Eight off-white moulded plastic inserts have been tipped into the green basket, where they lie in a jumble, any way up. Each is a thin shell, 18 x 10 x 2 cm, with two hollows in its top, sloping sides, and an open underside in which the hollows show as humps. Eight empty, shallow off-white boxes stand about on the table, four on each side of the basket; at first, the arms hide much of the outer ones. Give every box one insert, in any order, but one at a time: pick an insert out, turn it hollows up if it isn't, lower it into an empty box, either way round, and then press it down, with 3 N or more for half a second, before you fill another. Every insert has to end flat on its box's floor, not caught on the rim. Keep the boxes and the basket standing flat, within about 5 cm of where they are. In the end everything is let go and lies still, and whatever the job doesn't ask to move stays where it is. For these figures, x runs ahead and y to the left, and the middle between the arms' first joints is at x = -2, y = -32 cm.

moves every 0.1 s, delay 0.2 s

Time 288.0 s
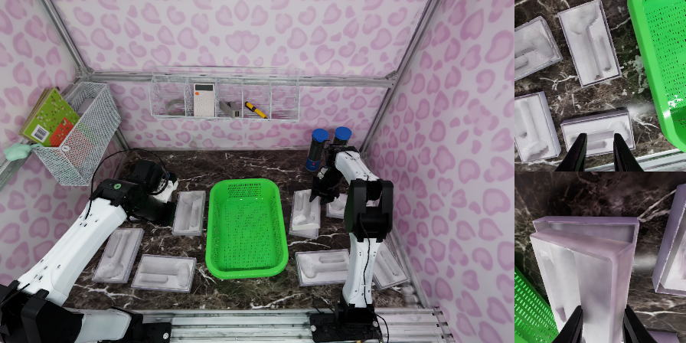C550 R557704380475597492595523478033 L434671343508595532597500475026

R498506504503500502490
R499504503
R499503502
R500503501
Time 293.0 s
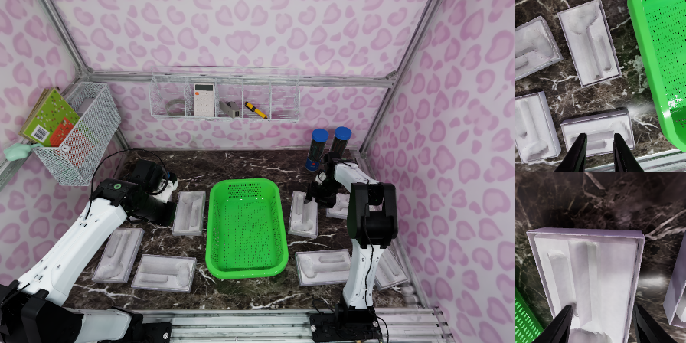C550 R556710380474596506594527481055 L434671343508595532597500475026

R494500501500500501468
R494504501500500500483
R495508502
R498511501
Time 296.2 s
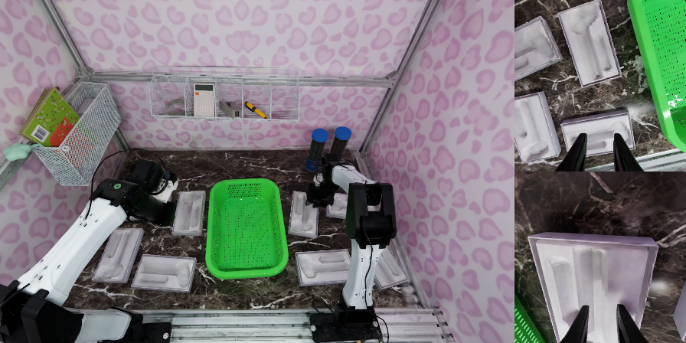C550 R554713382474596509594527482024 L434671343508595532597500475044

R501472502498499500500 L500500500500500500526
R498462495501496498540 L500500500500500500517
R496457485504494495540
R494455472507490493540
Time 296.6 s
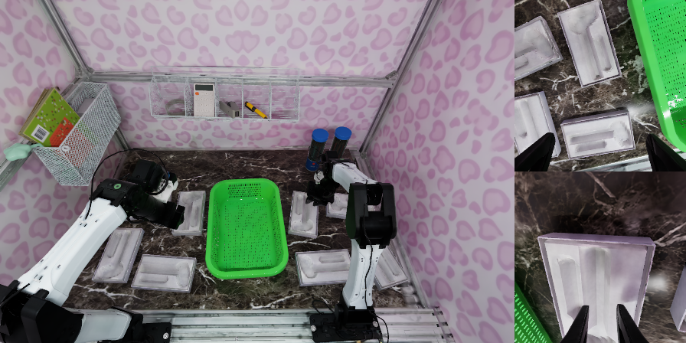C550 R554708383474596509595527482042 L434671343508595532597500475090

R492452467510488491528
R494458469510488491518
R497466474509489491505
R499476480507491493500
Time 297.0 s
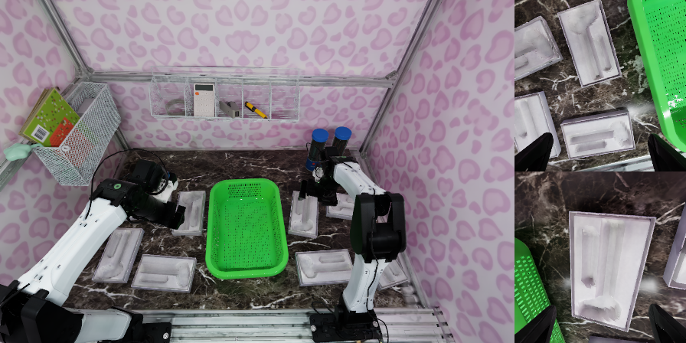C550 R551695374479597515597522493090 L434671343508595532597500475090

R501483484505493494500
R501488490503495496500
R501491495502497497500
R501493497501498498500
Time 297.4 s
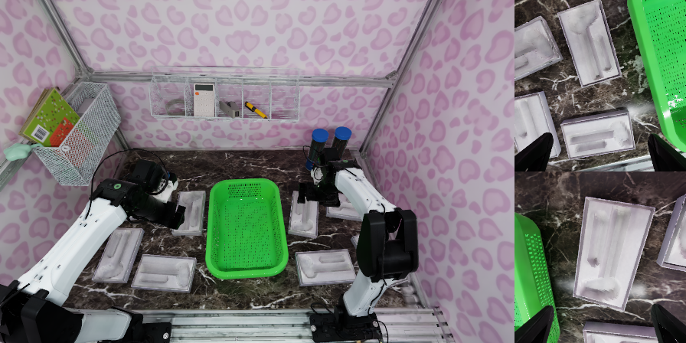C550 R550690369483597520599517501090 L434671343508595532597500475090

R501493497
R501493497
R501493498
R500493498
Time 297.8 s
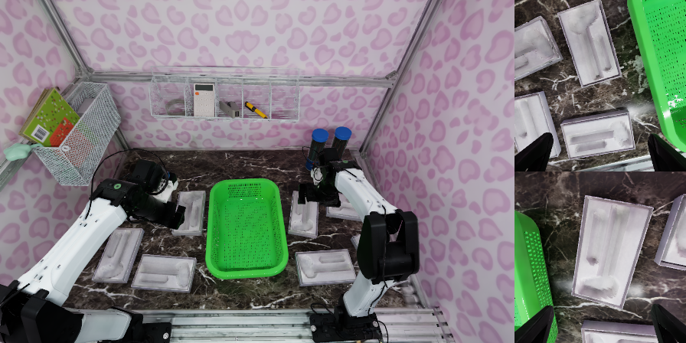C550 R550690369484597519599516501090 L434671343508595532597500475090

R500494499
R500495501
R500497501
R500499502
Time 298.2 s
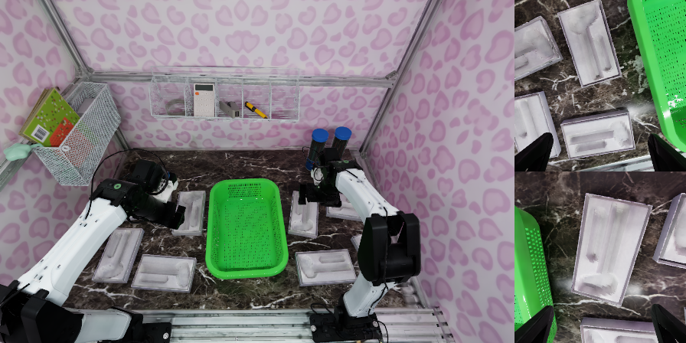C550 R550688368485597520599515502090 L434671343508595532597500475090

R500499503
R500498503
R500498503
R500499502
hold
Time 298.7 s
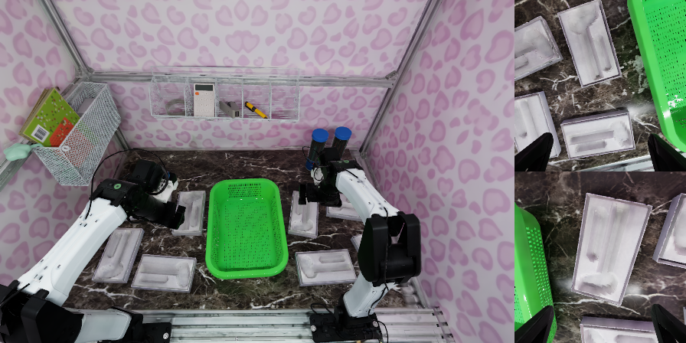C550 R550688368485597520599515503090 L434671343508595532597500475090

hold
hold
hold
hold
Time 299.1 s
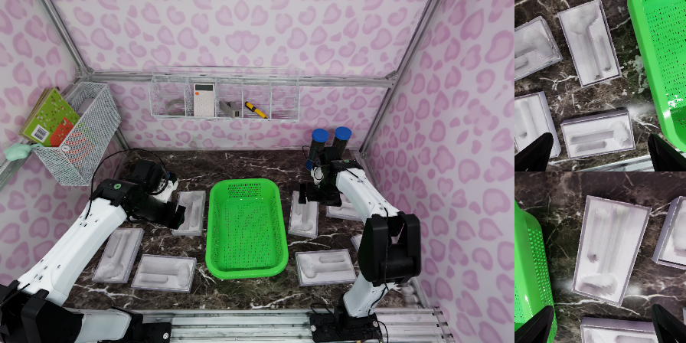C550 R550688368485597520599515503090 L434671343508595532597500475090

hold
hold
hold
hold
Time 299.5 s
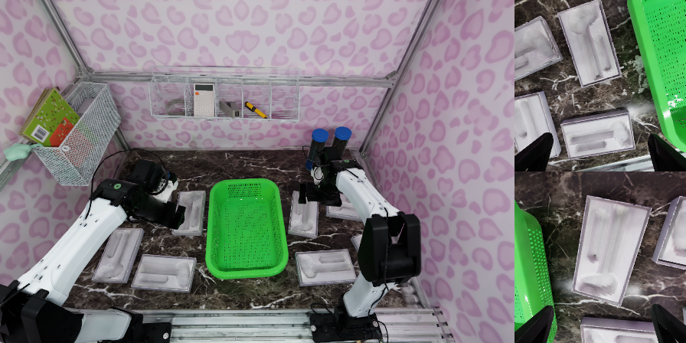C550 R550688368485597520599515503090 L434671343508595532597500475090

hold
hold
hold
hold
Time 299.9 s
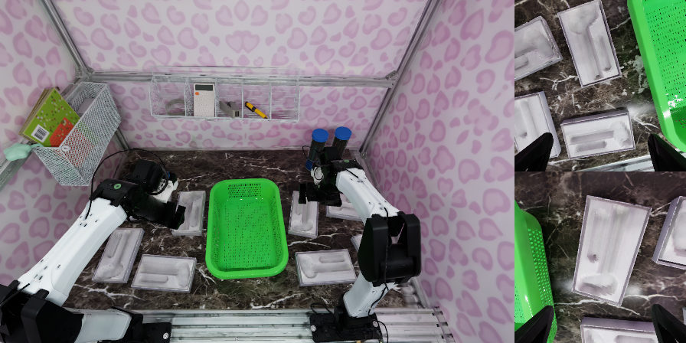C550 R550688368485597520599515503090 L434671343508595532597500475090

done
